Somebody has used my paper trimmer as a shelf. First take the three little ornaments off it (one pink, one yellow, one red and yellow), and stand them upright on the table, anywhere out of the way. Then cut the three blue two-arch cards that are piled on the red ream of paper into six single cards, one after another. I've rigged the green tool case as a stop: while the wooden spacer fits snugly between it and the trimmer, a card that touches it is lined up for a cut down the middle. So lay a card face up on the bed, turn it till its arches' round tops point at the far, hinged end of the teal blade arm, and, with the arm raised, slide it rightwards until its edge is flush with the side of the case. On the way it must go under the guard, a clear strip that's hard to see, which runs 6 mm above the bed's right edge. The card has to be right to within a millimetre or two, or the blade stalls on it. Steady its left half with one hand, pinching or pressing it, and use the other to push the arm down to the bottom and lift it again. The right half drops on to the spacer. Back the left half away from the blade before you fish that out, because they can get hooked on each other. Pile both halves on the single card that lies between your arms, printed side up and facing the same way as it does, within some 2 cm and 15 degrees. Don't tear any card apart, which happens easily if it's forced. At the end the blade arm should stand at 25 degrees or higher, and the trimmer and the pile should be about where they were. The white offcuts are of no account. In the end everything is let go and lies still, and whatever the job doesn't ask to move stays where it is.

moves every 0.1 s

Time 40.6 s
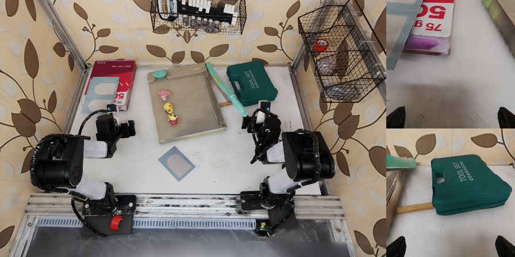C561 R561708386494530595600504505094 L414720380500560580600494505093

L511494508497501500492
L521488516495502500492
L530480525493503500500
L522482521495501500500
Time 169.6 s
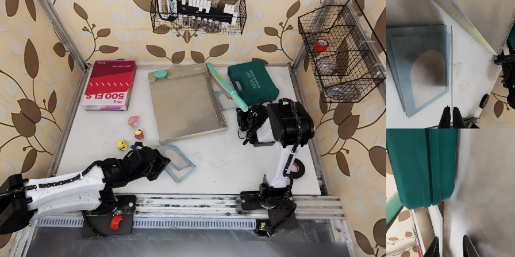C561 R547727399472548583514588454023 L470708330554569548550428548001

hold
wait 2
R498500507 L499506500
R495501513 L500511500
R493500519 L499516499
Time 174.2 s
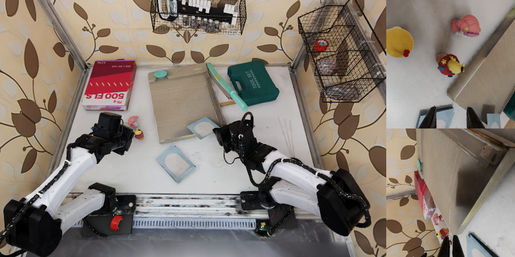C561 R514700358449551569528586458001 L431701353516582555537443573029

R482488486500498501499 L496489506
R479490484499498500499 L502493501500504500500
R470490477498495500499 L503494500500503500500
R479491484499497500499 L502494500
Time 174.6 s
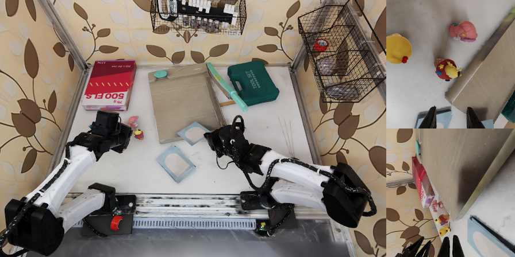C561 R505697352444552564532585459001 L431700354515582555537443573029

R482493485498498500499 L502493500
R480494483498498499499 L502494500
R471492476498495499499 L502496500
R480492484
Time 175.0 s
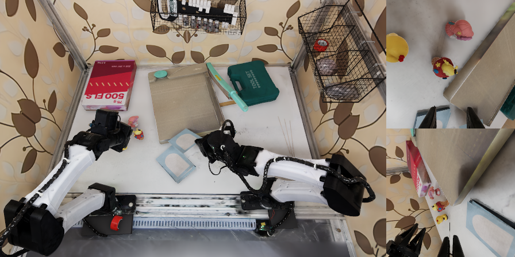C561 R496697344440555558536584459001 L431699354516582556539443572029

R482494485498499500499
R482497485498499499499
R477498481498497499499
R480497484498498500499
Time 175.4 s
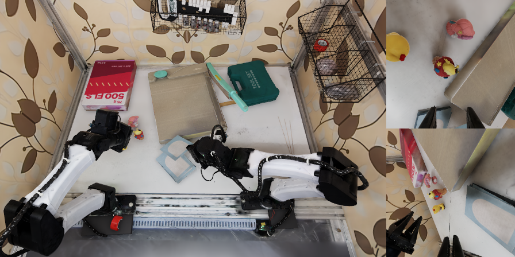C561 R489697338438557554540582458001 L431699354517582555539443573029

R489496492
R494500497500501501499
R498504500
R498507500
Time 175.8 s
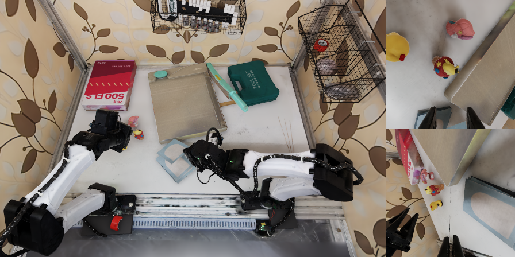C561 R486698336438559552541581457001 L431699354517582555539443573029

R498507500501501501499
R499508499
R500509499
R500509499500500501499
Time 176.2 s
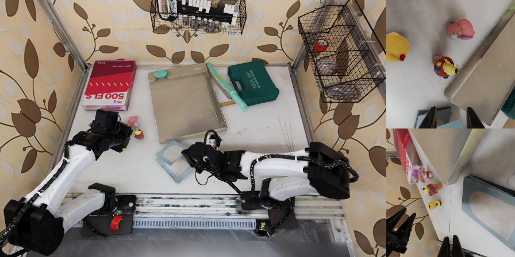C561 R485701335438559552541581457001 L431699354517582555539443573029

R500509500
R501506500
R502504500
R502502500
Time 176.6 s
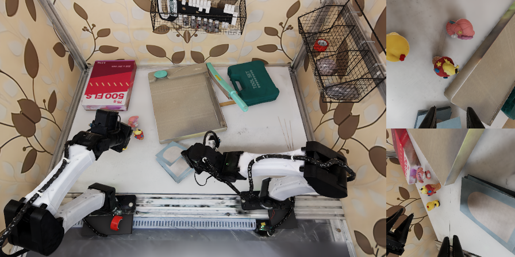C561 R484702335438559552541581457001 L431699354517582555539443573029

R503502500
R503502500
R503503500
R503501500
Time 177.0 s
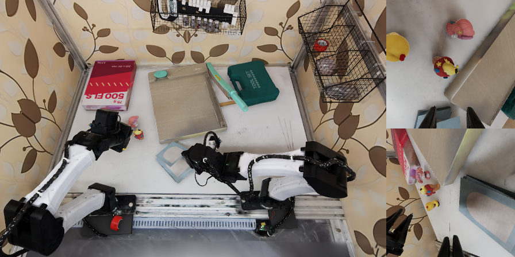C561 R485703335438559552541581457001 L431699354517582555539443573029

hold
R501498500
R500497500
R500497501
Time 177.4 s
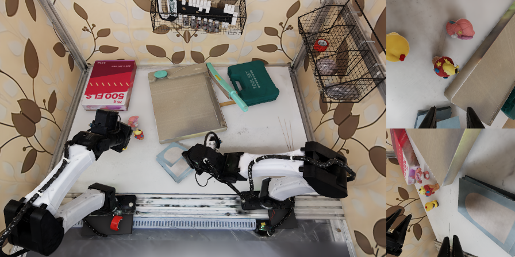C561 R485703335438559552541581457001 L431699354517582555539443573029

R500497501
R500497500
hold
hold
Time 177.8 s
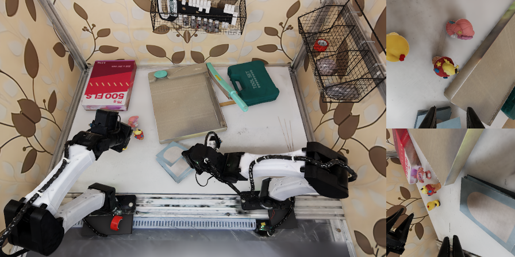C561 R485702335438558552540581457001 L431699354517582555539443573029

hold
hold
R500508500
R499514499
R499521498
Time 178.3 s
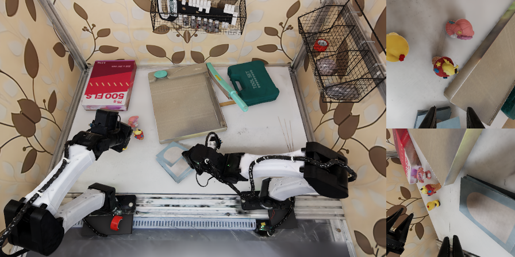C561 R485704335437558552540581458001 L431699354517582555539443572029

R498525499
R500525496500500499514
R503523493500500501507
R504521491
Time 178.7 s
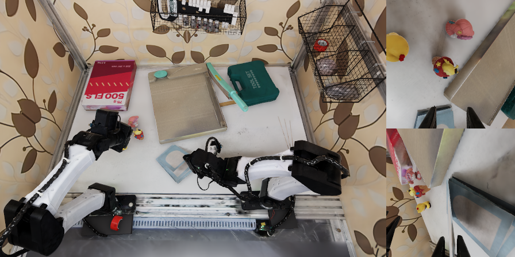C561 R486712333438559551541580457008 L431699354517582555539443572029

R506521492
R505521494
R504521495
R504523496
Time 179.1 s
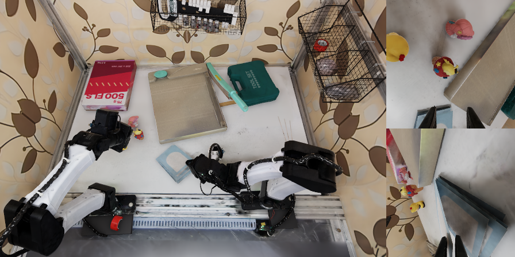C561 R488718331437558551540581458006 L431699354517582555539443572029

R505526496
R505521497500501498512
R506517497499501496512
R504510498500501497507
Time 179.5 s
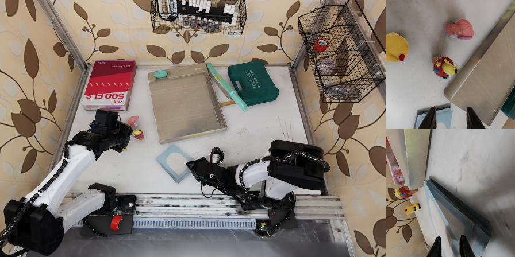C561 R489722330437557552539582458018 L431699354517582555539443572029

R501506499
R502506499
R503506500
R506505496495501493500
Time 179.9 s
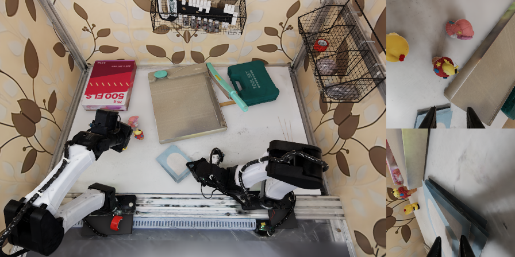C561 R489723330438558552540581457018 L431699354517582555539443572029

R508502494489500489500
R510498490485500485500
R509492488482499484500
R516480483482499482500
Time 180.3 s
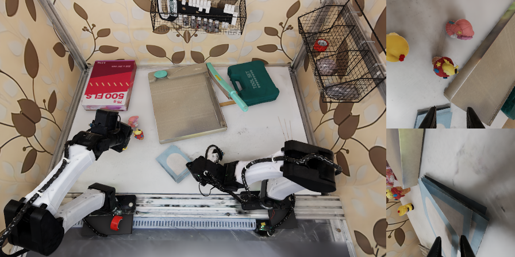C561 R489719328443568546547573449018 L431699354517582555539443572029

R525469479481499480500
R525454481485499484500
R523448485489499487500
R523471488492499488500
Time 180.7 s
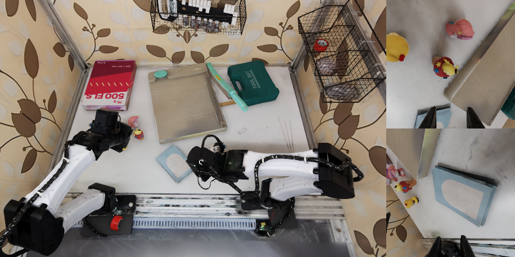C561 R491702326448576539551564443018 L431699354517582555539443572029

R521493490493499489500
R519507492494499490500
R512505494495499494500
R507501495497499497500
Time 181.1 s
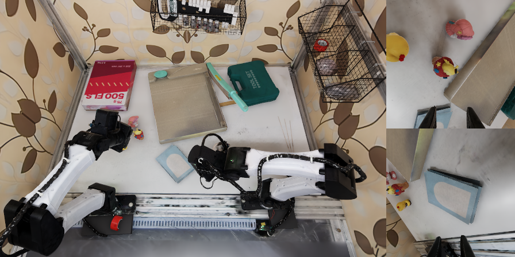C561 R495702324454581536556558441018 L431699354517582555539443572029

R504498496497499498500
R502497497
R500495499
R498495500
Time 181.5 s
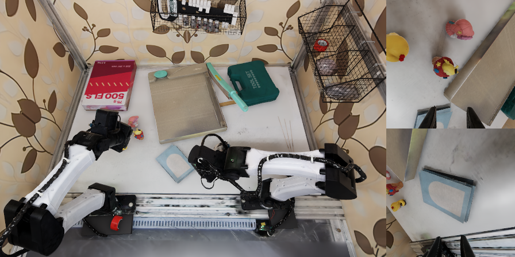C561 R496703323456583534558555440018 L431699354517582555539443572029

R499496501
R499497501
R499498501
hold
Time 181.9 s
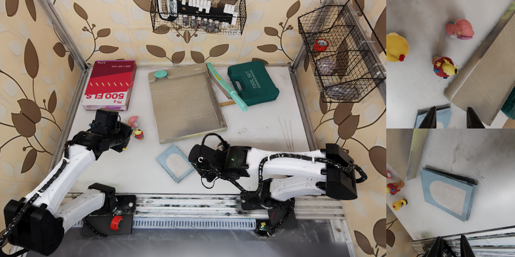C561 R496702323455583534558556440018 L431699354517582555539443572029

hold
hold
hold
hold
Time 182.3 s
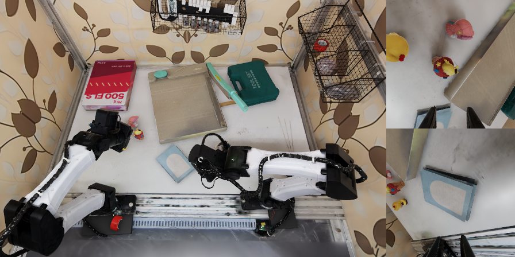C561 R496702323455583534558556440018 L431699354517582555539443572029

hold
hold
hold
hold
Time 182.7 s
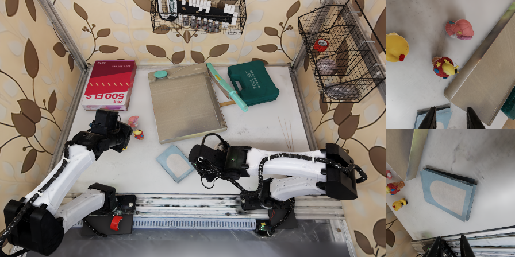C561 R496702323455583534558556440018 L431699354517582555539443572029

hold
hold
hold
hold
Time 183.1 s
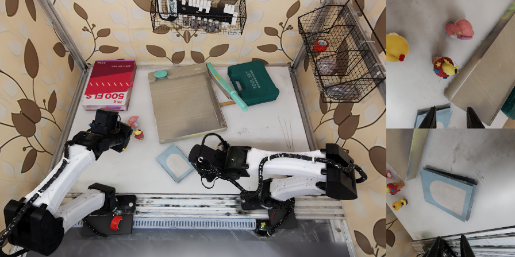C561 R496702323455583534558556440018 L431699354517582555539443572029

done
